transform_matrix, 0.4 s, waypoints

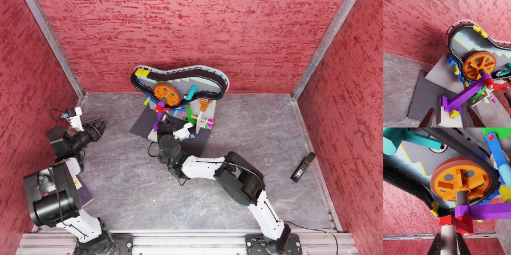R 435 101 220, 99 10 7, 6 12 -99, 16. L 419 346 202, 84 -54 -9, -36 -67 65, 35. Camera -132 21 962, 57 -3 -82, -1 -100 3
right matrix: 0.107 0.058 0.993 0.435 -0.988 0.118 0.100 0.101 -0.112 -0.991 0.070 0.220; gripper: 0.016
left matrix: 0.408 -0.358 0.840 0.419 0.511 -0.673 -0.535 0.346 0.757 0.647 -0.092 0.202; gripper: 0.035

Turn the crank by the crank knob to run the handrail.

right matrix: 0.063 -0.033 0.997 0.440 -0.998 -0.031 0.062 0.096 0.029 -0.999 -0.035 0.191; gripper: 0.012
left matrix: 0.407 -0.360 0.840 0.419 0.509 -0.674 -0.536 0.346 0.758 0.646 -0.091 0.202; gripper: 0.034
